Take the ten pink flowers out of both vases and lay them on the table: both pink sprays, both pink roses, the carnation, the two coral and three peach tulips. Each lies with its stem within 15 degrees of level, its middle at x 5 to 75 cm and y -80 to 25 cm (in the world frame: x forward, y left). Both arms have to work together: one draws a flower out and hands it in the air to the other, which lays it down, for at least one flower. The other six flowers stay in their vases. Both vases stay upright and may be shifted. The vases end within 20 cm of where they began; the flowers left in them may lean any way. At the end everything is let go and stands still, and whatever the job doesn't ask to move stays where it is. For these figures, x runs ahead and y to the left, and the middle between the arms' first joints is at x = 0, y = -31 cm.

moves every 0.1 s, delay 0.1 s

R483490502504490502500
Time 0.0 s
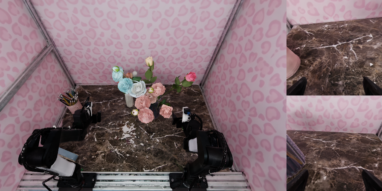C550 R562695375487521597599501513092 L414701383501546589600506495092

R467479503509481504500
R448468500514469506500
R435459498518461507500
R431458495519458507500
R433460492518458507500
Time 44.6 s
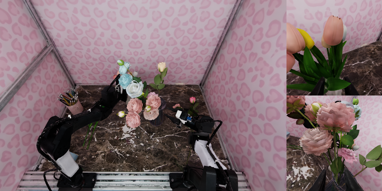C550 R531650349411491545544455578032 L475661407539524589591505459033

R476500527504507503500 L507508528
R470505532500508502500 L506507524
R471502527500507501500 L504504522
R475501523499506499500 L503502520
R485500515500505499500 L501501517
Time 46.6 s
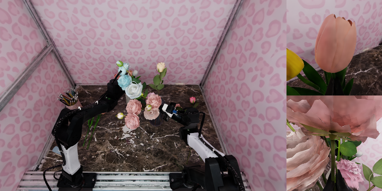C550 R516646357412489546546455577004 L480659418541520589591503458001

R497460485492501498496 L494472494502502497499
R498455484492502498496 L495477494501502497499
R498454483491502498496 L495481494
R498455483491502498496 L495484494
R498456483491502498496 L495484494
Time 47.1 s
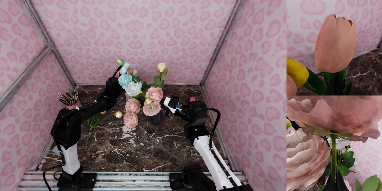C550 R515622348412489546546453576004 L479656418542518589590502457001

R498457484491502498496 L495484494
R498459488490502498496 L496486495
R497461491490502498496 L498491497
R498462492492502499496
R498464492494502499496 L500505500
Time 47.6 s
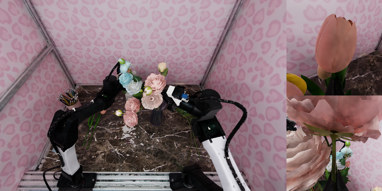C550 R514598341411489545544454577004 L478650416543516589590501456001

R500473494497502500496 L501505500
R501478494500501501496 L500505500
R501491499 L500504500
R501497502 L500503501
R501499502 L500503501
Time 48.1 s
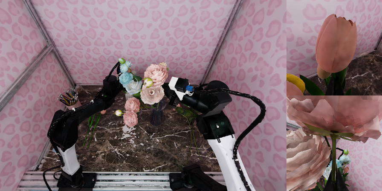C550 R513590339411489544544454577004 L478651416543517589590501456001

R501498501 L500503501
R501497500 L500503501
R501497500 L500503501
R501497500 L500503501
R501498500 L500503501
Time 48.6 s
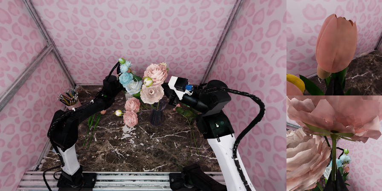C550 R513590339411489545544455578004 L478651416544517588590500456001

L500503501
L500503501
L500503501
L500503500
L500503500
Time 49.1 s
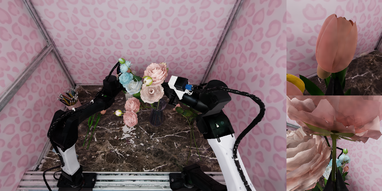C550 R513590339412489546545455577004 L478651416544517588590500456001

L500503500
L500503500
L500503500
L500503500
L500503501
L500503500
L500503501
L500502500
L500502500
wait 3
R506501507496505499496 L499496499499500499499
R512503514491510498496 L498490498498501497499
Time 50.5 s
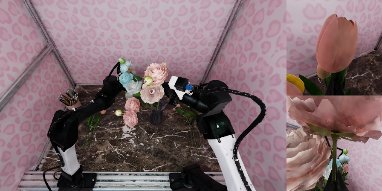C550 R514590339412489546546455577004 L478651416544517588590500456001

R527510525482520497496 L493474497498501495499
R539520536474528496496 L488457496498501492499
R547535544467533497496 L482434495500501490499
R550546546463533498496 L478417491503502488499
R549558548461531499496 L477410487503502489499
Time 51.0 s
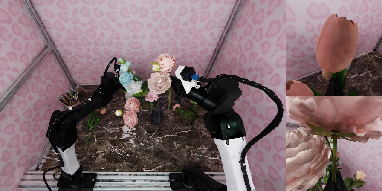C550 R527590347430503571567470568004 L474644418543519588590493457001

R547564549461530500496 L478413485502502490499
R543570548462527501496 L480434483494502493499
R541571545463525501496 L482456481486502495499
R540569540465523501496 L484493461472502498499
R538565537468522501496 L486520441462501500499
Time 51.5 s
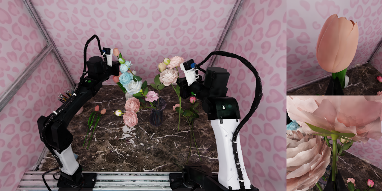C550 R543614367457541580587497549004 L465619416544518588589483459001

R535566534469521501496 L477557442456499504499
R534569532468520501496 L465572450456497506499
R532571531469519499496 L458581464460496509499
R530571531469518498497 L454590473461496511499
R524572529470516496497 L461587470462498512499
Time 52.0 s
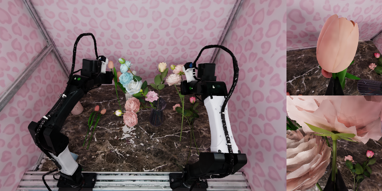C550 R554640382475572565596510525004 L452644403536561570593474476001

R519572529471514495497 L468584467463501513499
R511574528472512494497 L473583463464502515499
R504575527474510494497 L474580460465502517499
R495575526476508494497 L479579459467503518499
R491575524477507493497 L483577459468504519499
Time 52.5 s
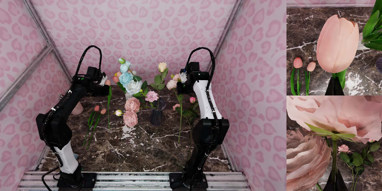C550 R558668396489591539599508509004 L442675394522590538597482486001

R487575522480507493497 L485577458469505519499
R484575520482507493497 L486574458469506518499
R482575520487506494497 L487572458471506516499
R480573525492505495497 L487570460474506515499
R485569515494504496497 L490561470482505511499
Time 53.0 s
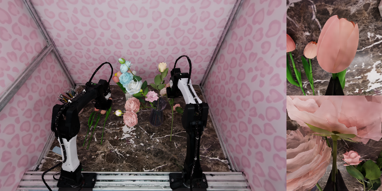C550 R549697406498598520600501505004 L437707383503600503599497486001

R489565507494503497497 L494552482489504508499
R496549499495502499497 L498535491495503504499
R500539495495501499497 L500522495498502502499
R502529493496501500497 L500512496
R502523492495501500497 L500510495499502502500
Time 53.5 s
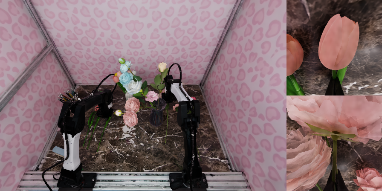C550 R546712408500598517600499504004 L435721378498600493599501484001

R502516490494500499525 L500502496499500500528
R503508489494499499525 L499494496498498499528
R502508489494499499518 L499493495498498499519
R502508489494499499500 L500492493497499499500
R502508491495499499500 L500492493497499500500
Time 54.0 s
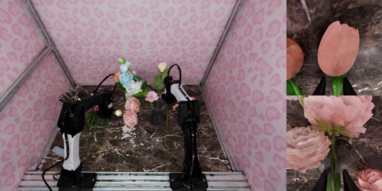C550 R546713407500599516600499504027 L435721379499600495599500484028

R502508492495499500500 L500493493497499500500
R502508492495499500500 L499493493497499500500
R502508492495499500500 L499492493497499500500
R502508493496500500500 L500493494497499500500
R501508495497500500500 L500493496
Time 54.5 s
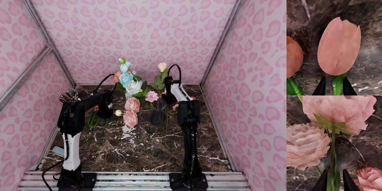C550 R546713406500599514600499505027 L435721378498600493599500485028

R501507496 L500494498
R501506497 L500496498
R500505497 L500498499
R500504497 L500498501
R500503498 L500498501
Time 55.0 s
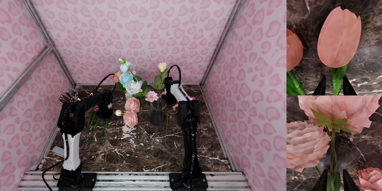C550 R546714405501599513600499505027 L435720377499600491599500485028

R501502498 L500498501
L500498501
L500498501
L500498501
R500499501
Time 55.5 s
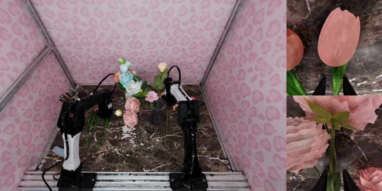C550 R547715405501599512600499505027 L435719377499600492599500485028

R500498502
R500498502
R499498502
R499498502
R500498502
R500498502
R500498502
R498486495497498500500 L500488498499500499500
R498473488494495500500 L499475496498500499500
R499446484498487505500 L502457502502500497500
R501427479500480509500 L505443510508501495500
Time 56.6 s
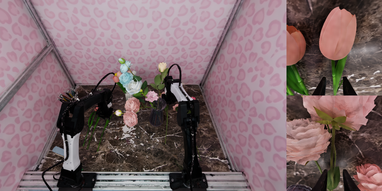C550 R546709405500599511600499509027 L435715377500600492599499486028

R499427473508467513500 L512443522521502489500
R499423475519458516500 L516449530531503485500
R500427467526455516500 L517459530535503483500
R497432467530455515500 L517465532537503483500
R494438466533457514505 L516464530537502483508
